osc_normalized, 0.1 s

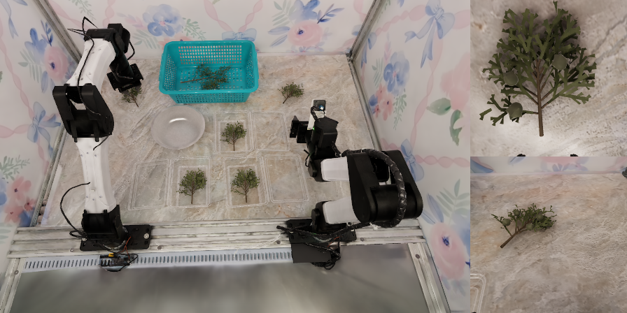R 348 -311 94, 93 -9 -36, -8 -100 5, 93. L 505 307 82, 12 6 -99, 45 -89 1, 29. Camera -169 -39 838, 46 -2 -89, -4 -100 0

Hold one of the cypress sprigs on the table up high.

[0.000, 0.000, 0.000, 0.000, 0.000, 0.000, -1.00, 0.003, 0.002, 0.000, -0.004, -0.003, -0.002, 0.39]
